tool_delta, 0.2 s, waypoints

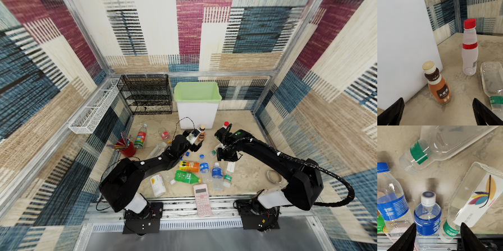R 202 679 281, -3 100 2, 100 3 -3, 57. L 43 622 410, 62 26 74, 70 25 -67, 87. Camera 795, -1 78 62, 100 1 0

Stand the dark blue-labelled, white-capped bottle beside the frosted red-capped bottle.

R504484498507498508499 L465534465484474521501
